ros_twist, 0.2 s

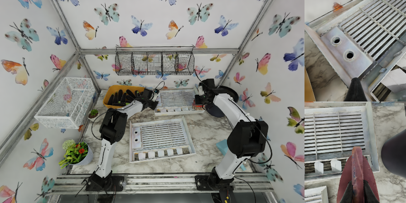R 468 -297 166, 52 -8 -85, -3 -100 8, 17. L 527 17 71, 55 -44 -71, -62 -79 0, 0. Camera -53 42 802, 63 0 -77, -1 -100 0

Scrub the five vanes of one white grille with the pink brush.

right_twist: {linear: {x: -0.007, y: 0.008, z: -0.001}, angular: {x: 0.00, y: 0.02, z: 0.02}}
right_gripper: {position: 0.000}
left_twist: {linear: {x: -0.005, y: -0.004, z: 0.001}, angular: {x: 0.00, y: 0.00, z: 0.00}}
left_gripper: {position: 0.000}
